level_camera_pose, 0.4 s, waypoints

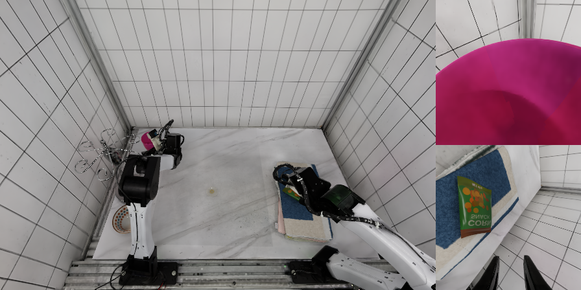R 344 660 364, 38 65 66, 32 -76 57, 27. L -322 783 641, -77 34 54, 61 12 79, 91. Camera 879, 0 76 65, 100 0 0
R586665341538565566532424557027 L420696410423534554561512579091

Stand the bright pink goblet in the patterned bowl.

R586665341538565566532424557028 L420686412425530558562501579073
